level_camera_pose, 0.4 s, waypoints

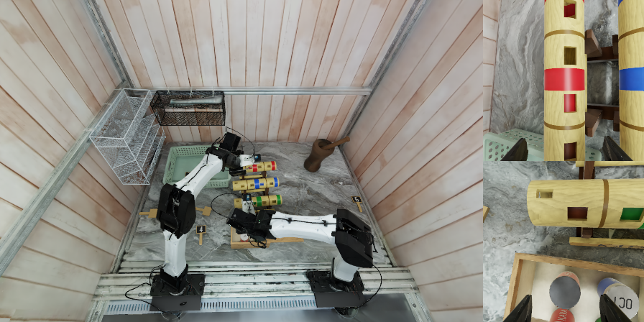R 16 808 336, -17 83 52, 98 10 16, 56. L 8 732 571, 42 81 41, 10 41 -91, 62. Camera 904, 0 77 63, 100 0 0
R504702334483583552598510516056 L502683393542581541510541409062

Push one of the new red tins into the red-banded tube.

R503708334488585551599505515057 L502682393542581541510541409062
